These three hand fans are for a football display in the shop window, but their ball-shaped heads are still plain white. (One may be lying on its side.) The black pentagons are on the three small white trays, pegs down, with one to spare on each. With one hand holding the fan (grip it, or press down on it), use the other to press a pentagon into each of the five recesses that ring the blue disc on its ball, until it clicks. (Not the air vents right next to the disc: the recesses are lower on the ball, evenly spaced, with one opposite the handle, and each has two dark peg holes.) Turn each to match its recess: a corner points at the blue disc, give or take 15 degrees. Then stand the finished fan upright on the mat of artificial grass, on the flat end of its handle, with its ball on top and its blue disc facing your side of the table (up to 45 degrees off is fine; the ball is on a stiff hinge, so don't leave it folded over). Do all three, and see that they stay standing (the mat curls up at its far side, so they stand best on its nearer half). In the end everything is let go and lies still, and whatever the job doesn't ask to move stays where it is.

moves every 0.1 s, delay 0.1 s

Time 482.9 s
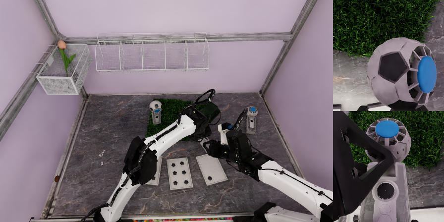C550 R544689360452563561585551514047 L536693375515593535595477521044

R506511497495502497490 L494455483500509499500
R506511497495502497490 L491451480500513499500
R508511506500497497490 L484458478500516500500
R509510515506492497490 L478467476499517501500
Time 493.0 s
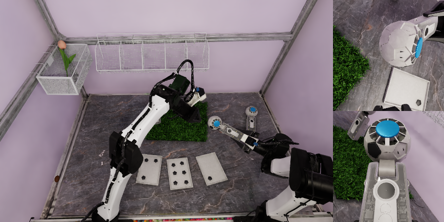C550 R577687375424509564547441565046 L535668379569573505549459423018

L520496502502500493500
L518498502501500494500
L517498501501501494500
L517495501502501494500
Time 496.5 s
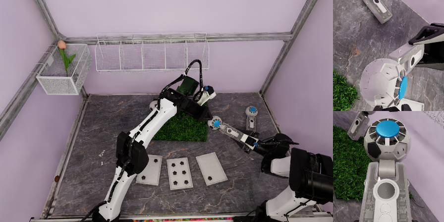C550 R577687375424509564547441565046 L547668381576565506543456421018

L498512502498498503500
L498512502498498503500
L498512502498498503500
L498512502498499503500
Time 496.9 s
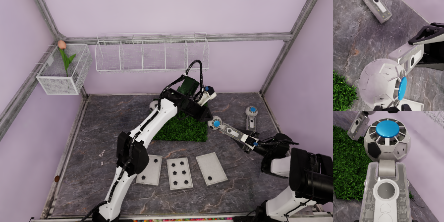C550 R577687375424509564547441565046 L547668381576565506543456421018

L498511501499499503500
L498510501
L498507500
L499503500
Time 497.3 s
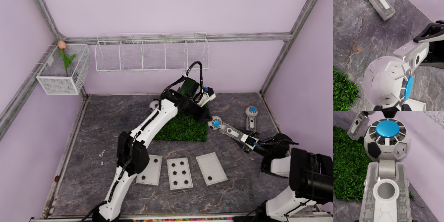C550 R577687375424509564547441565046 L547670382575566506545456422018

hold
hold
hold
hold
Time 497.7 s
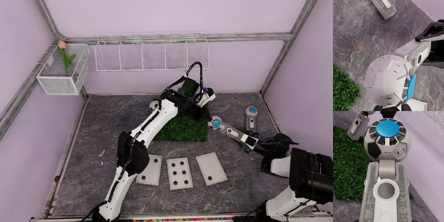C550 R577687375424509564547441565046 L546671382574567506546456422018

hold
L501500500
hold
L502501500
L503501501
L504501501
L505501501
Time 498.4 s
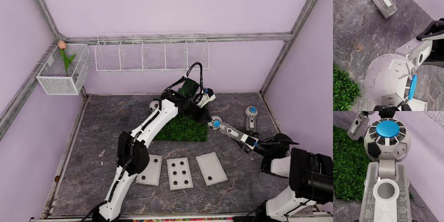C550 R577687375424509564547441565046 L546672382574567506546456423018

L506502501
L507503502
L508505502
L510507501
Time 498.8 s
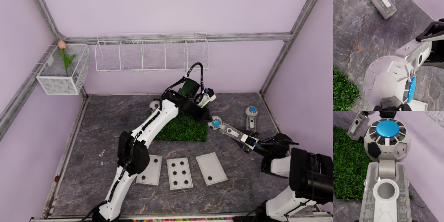C550 R577687375424509564547440565046 L547672382574567506545456422018

L511510500
L511510501
L510510500
L509509499
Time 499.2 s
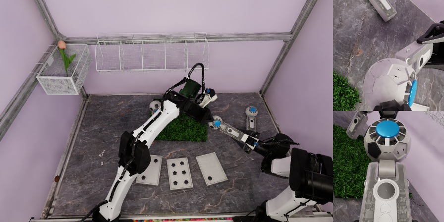C550 R578687375425509565548441564046 L549673383575566507545457422018

R498499499 L507509498
R498499499 L505509497
R498499500 L503506497
R498499500 L499504498
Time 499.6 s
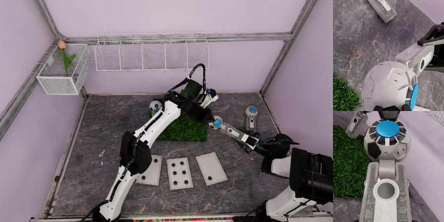C550 R578687375425510565548441565046 L550673383575566507545457421018

R498499500 L495501499
L495499498
L494498497
L494498497
L495498497
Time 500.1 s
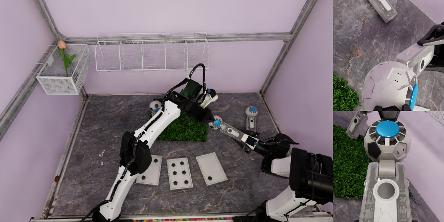C550 R578687375425510565548441565046 L550673383575566507545457422018

L495498497
L495498497
L495498497
L495498497
L495498497
L496498497
L497498498
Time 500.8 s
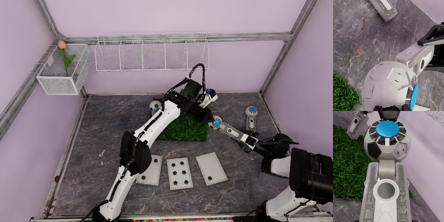C550 R577687375424510565548441565046 L549673383575566507545457422018

L497498498
L498498499
L498499499
hold
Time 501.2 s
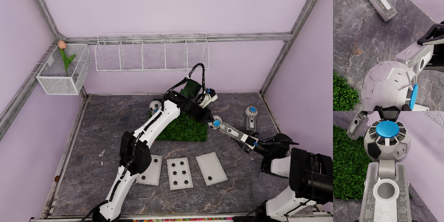C550 R577686375424509564548440565046 L549673383575566506545457422018

hold
R502501500
R502501500
R502501500
L499499500500499500527
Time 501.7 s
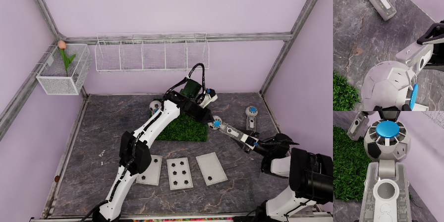C550 R577686375424509564547440565046 L549673382574567506545457422018

L498498500500499500527
R501502500 L495492500500499499516
R501503500 L493480503503499497500
R500503500 L488471504505500496500
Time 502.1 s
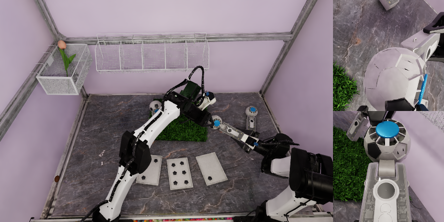C550 R577686375424508564547439564047 L547677380571570502547454425044

R500504500 L483462504506500495500
R500504500 L474454503506497496500
R501503500 L468452499505495498500
R501503500 L474458497504496499500
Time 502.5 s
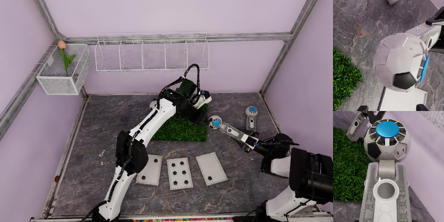C550 R577686375424508564547440564047 L539672379569572503550454427044

R500503500 L472470493504494501500
L469482490502493504500
L469487491502492504500
R499499502504502496490 L470485493504491503500
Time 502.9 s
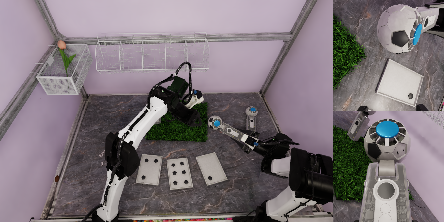C550 R577686375424509564547441565047 L530669374565576502556455431044

R496499504508504492490 L469490492504490504500
R495498505510506490490 L472493493504490504500
R494497504511507488490 L473495495505489503500
R496499503511508487490 L472498495505488504500
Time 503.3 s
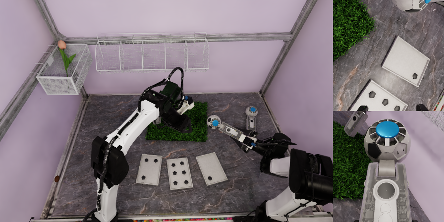C550 R575685376427510567544432558047 L517671366556583503566458437044

R498501502510508487490 L474499497505488503500
R498502502510508486490 L475499498506488503488
R498503502510508486490 L475501498506488504488
R499502501510508487490 L477502499506489503494
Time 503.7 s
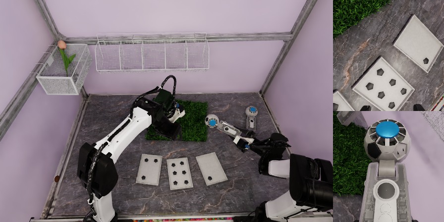C550 R574684377432511573538421547047 L507677358547588505575463445032

R500502501510508486490 L477503498505489504500
R500500501511508485490 L476506498505488504500
R500499501511508486490 L478506498505488504500
R500499501511508485490 L477508497505488504500
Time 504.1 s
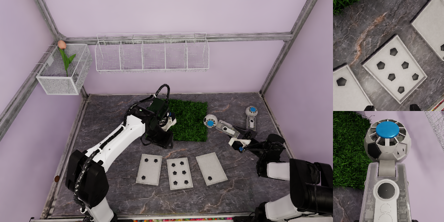C550 R573684377438512577530413539047 L498682352539592505581468451032

R501500500510509485490 L477509498505488505500
R502498500510508485490 L479509499505488504500
R503498499510508485490 L479511499505488505500
R504498500510509484490 L478513499505487505500
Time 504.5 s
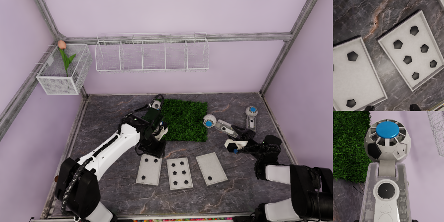C550 R573683378445513582518405527047 L489689345529596504588475460032

R503500499509508485490 L480513500505488505500
R503498498510508484490 L480515500505488505500
R504498498510509484490 L480517500505488505500
R504497498510508485490 L481516501505488505500
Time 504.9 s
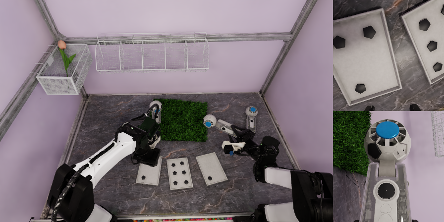C550 R572683377452514587504402519047 L480697338520598503593482468032

R505496498510508484490 L482518501505488505500
R506496498510509484490 L484520503505488505500
R506495497510508484490 L485521503505488505500
R505496497507506489490 L491511509506490503500
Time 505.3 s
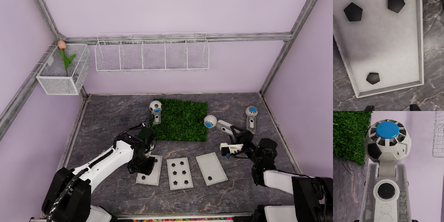C550 R573683377459514590492401512047 L474705333512599501596488475032

R506496498507506491490 L497509513508491502500
R505496497506505492490 L501509516508492501500
R503496497506505492490 L501512514507493501500
R503493497506504493490 L502512514506494501500
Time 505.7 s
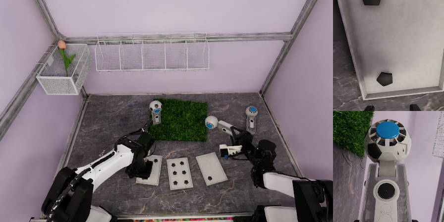C550 R573683376464515592482402509047 L471710331507600501598494482032

R503493498506504494490 L503511514506495501500
R503494498505503495490 L504510514505495501500
R502496497505503496490 L504509513505496500500
R502496497505503496490 L504509512505496500500
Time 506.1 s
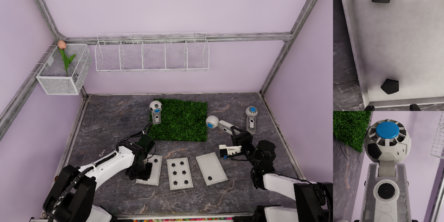C550 R574683376467515593477403507047 L470714332505600501599495484032

R501495497505503496490 L504509511505496500500
R502492498505502497490 L504508512505496501500
R502491498505502498490 L505505513505497500500
R502493498505502499490 L505503513505497500500
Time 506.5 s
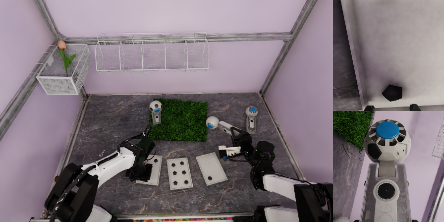C550 R574683376468515594474404507047 L470716331504600501599496486032

R501494498504502500490 L505501512505497499500
R500494499504501500490 L505501511505497500500
R500491500504500500490 L504501511504498500500
R500491501504500500490 L505500511504498500500
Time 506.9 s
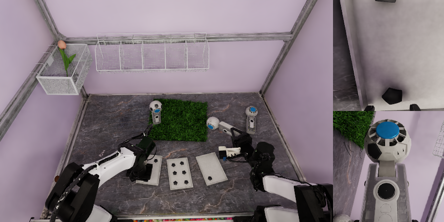C550 R574683375470515594473404506047 L470716332504600502599497486032

R500494500 L504500510504498499500
R500497500 L504498509504499499500
L503498507
L502498504
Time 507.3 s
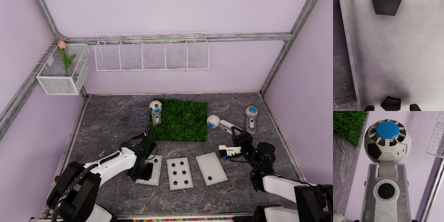C550 R574681375470511595473404503047 L470717334504600505599497488032

L501498502
L501498501
L501498501
L501498501
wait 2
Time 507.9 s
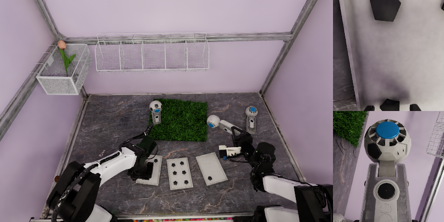C550 R574681375470511595473404503047 L471717334504600506599497488032

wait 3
L498504498498501501500
L495508496496502502500
L495512494494502503500
L494515493493502504500
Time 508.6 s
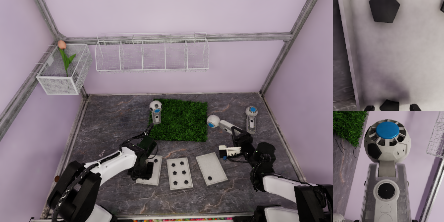C550 R574681375470511595473404503047 L471717334503600505599497487032

L495514493493502504500
L495512493494501503500
L495511494495501503500
L495511494496501502500
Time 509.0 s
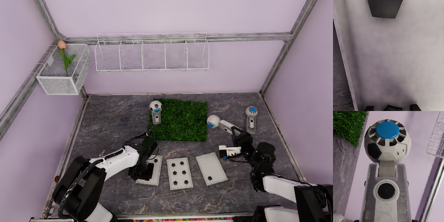C550 R574681375470511595473404503047 L470719333501600501599499486032

L496509494496501502492
L496508495497501501492
L497508495497501501491
L497507495498501501495
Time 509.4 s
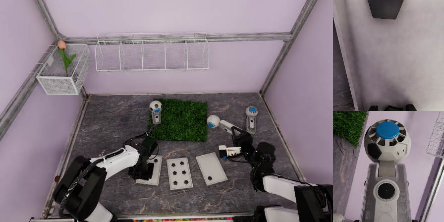C550 R574681375470511595473404503047 L470719334500600501599500486023

L497507495498501501494
L496507495
L496507495498500501493
L496507495497500501494
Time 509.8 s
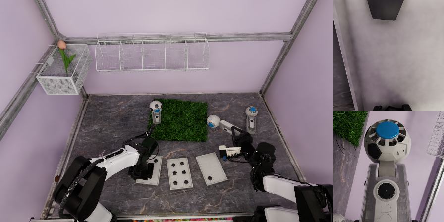C550 R574681375470512595473404503047 L470719334500600501599500486018

L496507495497500501495
L497507495497501501495
L497507494497501501505
L498502496498500500500
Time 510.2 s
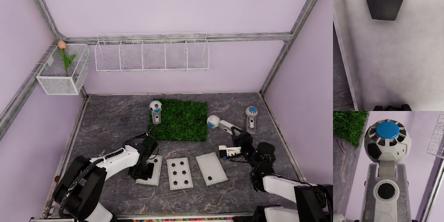C550 R574681375470512595473404503047 L470719334500600501599500485018

L499497498
L499486498498498499500
L499475498497497498500
L508458506496491494500
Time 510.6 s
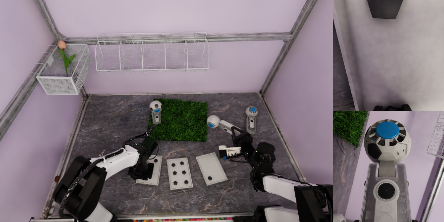C550 R574681375470512595473404503047 L470719333500600500599500486018

L520444516497486488500
L531439524497481485500
L536444523494479484500
L540453521491478484500
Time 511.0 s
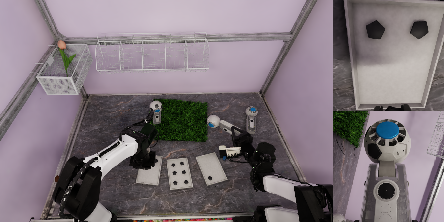C550 R574681375470512595473404503047 L478702343512599502599488499018

L543459520488477484500
L540464519489478485500
L538466518491480486500
L533469515492482487500
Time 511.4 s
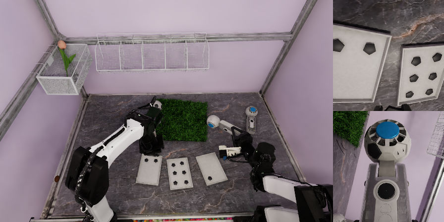C550 R574681375470512595473404503047 L489693352525597499596476517018

L533471516492483487500
L535471518492483487500
L536472518493484487500
L538472518493484487500
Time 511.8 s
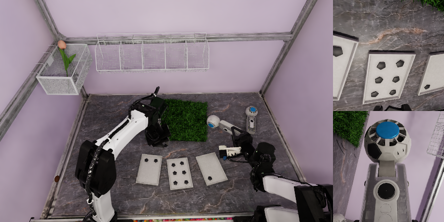C550 R574681375470512595473404503047 L500686361537593499587466535018

L538472518493484487500
L538473519493484487500
L538474520493484487500
L539475520493484487500
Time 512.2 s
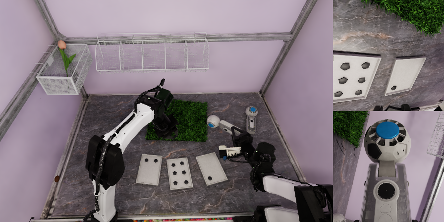C550 R574681375470512595473404503047 L509681368545589501579459547018

L539475520494485487500
L540477520494485487500
L541477522494484486500
L542477523495484486500
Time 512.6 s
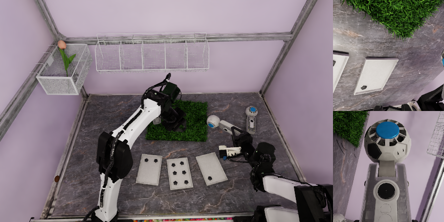C550 R574681375470512595473404503047 L519678375553585504567455559018

L543480523495484485500
L544482522496485485500
L542484521496486486500
L533484516497489488500
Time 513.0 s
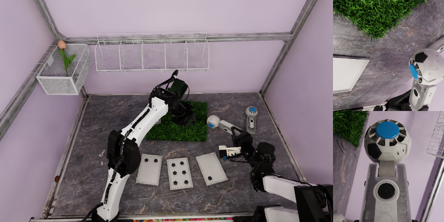C550 R574681375470512595473404503047 L531676383560580509553452570018

L528488512498491490500
L524492508499493491500
L524493508500494491500
L522495508500495492500
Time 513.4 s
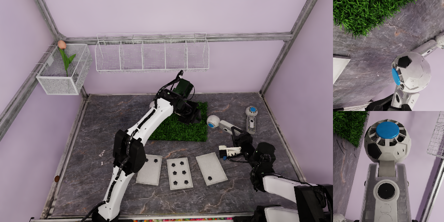C550 R574681375470512595473404503047 L538677386563576513543451576018

L519498507500496493500
L516500506499496495500
L515500505500497495500
L515499504500497495500
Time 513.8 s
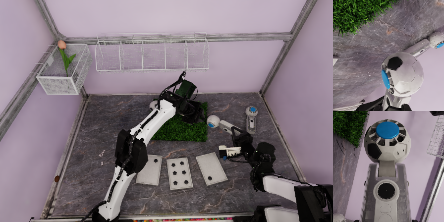C550 R574681375470512595473404503047 L542678388566574515538450578018

L514497504500497495500
L513498504500497496500
L510498503500498497500
L508496503501498497500
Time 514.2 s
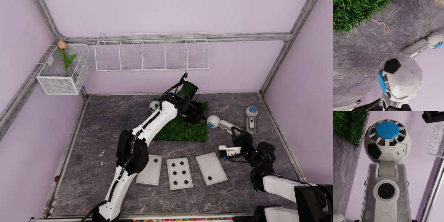C550 R574681375470512595473404503047 L544680389567573516536450579018

L507493502501499497500
L506492502502499497500
L506493501
L506493501
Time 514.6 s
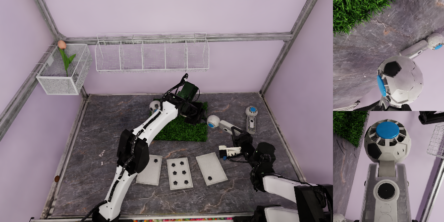C550 R574681375470512595473404503047 L545680389567572516535450579018

L505493500
L503494500
L501495501
L500496501
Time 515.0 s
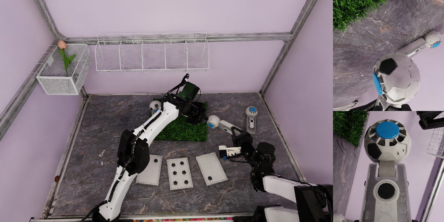C550 R574681375470512595473404503047 L546679389568571517534449579018

L499496500
L499496500
L499496500
L499496500
L499496500
L499497500
L499496500
L499497500
L499497500
L499497500
L502499501
L504500501
L506501501
L508503502
L510506502
L510509502
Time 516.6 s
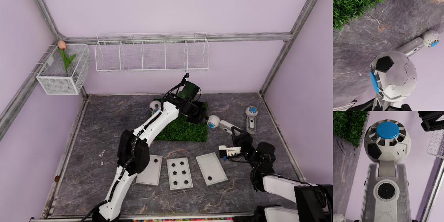C550 R574681375470512595473404503047 L547677390569570518533447578018

L508512502
L506515502
L505516503
L505516503
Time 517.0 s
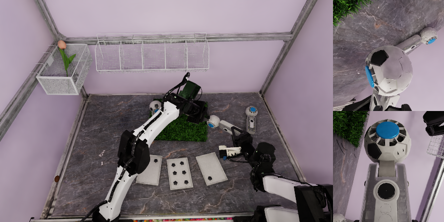C550 R574681375470512595473404503047 L547677389569570518533446578018

L505514502
L503508501
hold
L501496500
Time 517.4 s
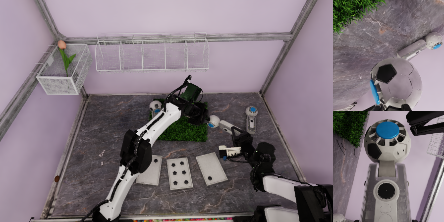C550 R574681375470512595473404503047 L549681390568571517534449579018

L500497500
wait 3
L501500500
L502502500
L503502500
L503503500
L504505501
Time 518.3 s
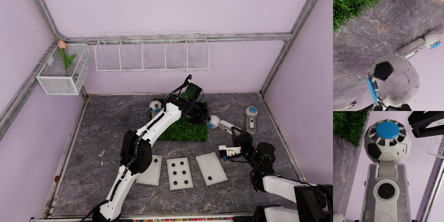C550 R574682375470512595473404503047 L549681390568571517534448578018

L505506502
L506509503
L507511502
L508512501
